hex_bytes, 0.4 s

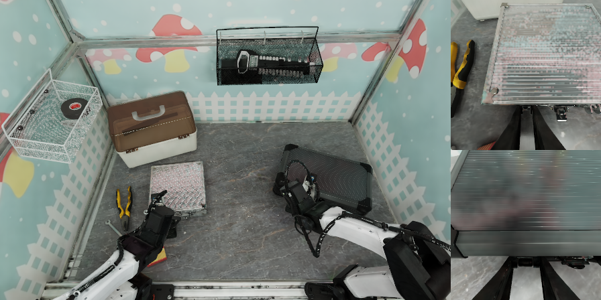R 269 824 423, 24 72 65, 94 0 -35, 34. L -220 836 358, -8 70 71, 99 0 12, 14. Camera 883, -1 78 62, 100 1 0

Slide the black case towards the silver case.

76264D7718917F77AFFFF81880F7F08008247E1FFF
